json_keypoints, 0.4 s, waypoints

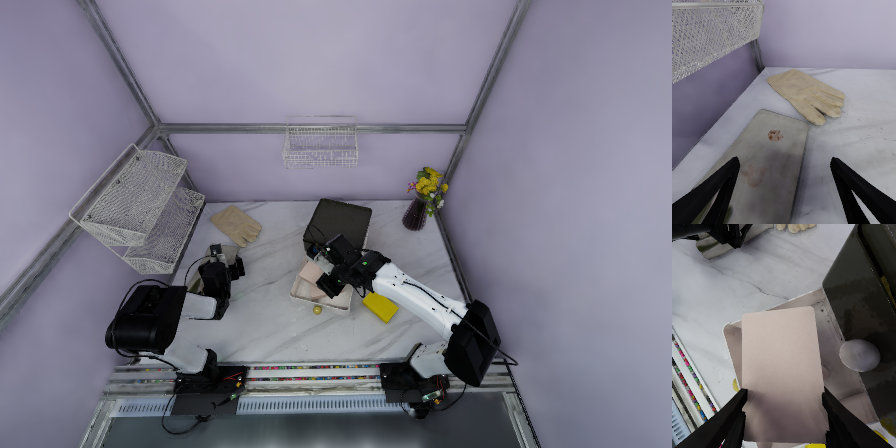R 244 -42 173, 31 44 -84, 81 -58 0, 61. L 372 344 75, 88 31 -37, 28 -95 -11, 95. Camera -122 -59 891, 63 -2 -77, -2 -100 1
{"right": {"points": [207.1, -94.5, 274.3, 211.6, -18.8, 172.9, 277.3, -65.6, 172.9]}, "left": {"points": [267.0, 307.6, 120.2, 388.4, 289.7, 68.8, 355.7, 399.0, 81.7]}}

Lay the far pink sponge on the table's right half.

{"right": {"points": [145.9, -185.4, 279.6, 173.5, -124.0, 178.2, 203.6, -151.3, 178.0]}, "left": {"points": [267.1, 307.7, 120.3, 388.5, 289.8, 69.1, 355.8, 399.0, 82.0]}}
